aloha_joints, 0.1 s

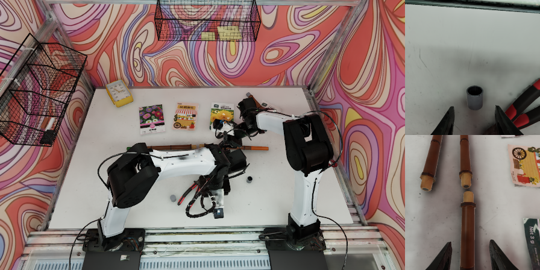R joints 18 119 77 -31 -42 -66, 376 -68 50, 2 70 -71, 100 -1 2, 44. L joints -65 115 83 -58 4 111, 150 -35 42, -7 -2 -100, -9 100 -1, 44. Camera -144 14 854, 57 -1 -82, -1 -100 1
[-1.127, 2.014, 1.454, -1.020, 0.063, 1.941, 0.47, 0.318, 2.078, 1.343, -0.533, -0.732, -1.143, 0.47]

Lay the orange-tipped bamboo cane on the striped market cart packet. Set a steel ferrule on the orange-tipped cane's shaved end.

[-1.122, 2.063, 1.426, -0.959, 0.061, 1.946, 0.47, 0.243, 2.059, 1.288, -0.558, -0.761, -1.227, 0.48]
